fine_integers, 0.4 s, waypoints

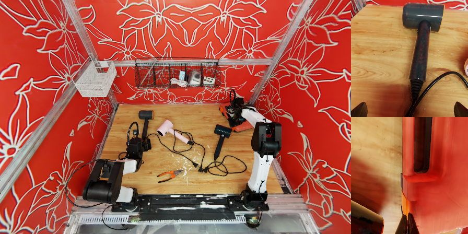R 476 -348 73, 28 -19 -94, 26 -93 26, 0. L 349 303 73, 86 12 -49, 14 -99 0, 96. Camera -137 68 877, 65 0 -76, -1 -100 -1
47577,-34816,7279,28544,4334,3735,0,34877,30260,7322,-26464,-1858,-15452,9620

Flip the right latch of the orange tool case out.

47597,-34840,6557,28526,4296,3834,0,34879,30261,7325,-26462,-1859,-15453,9620
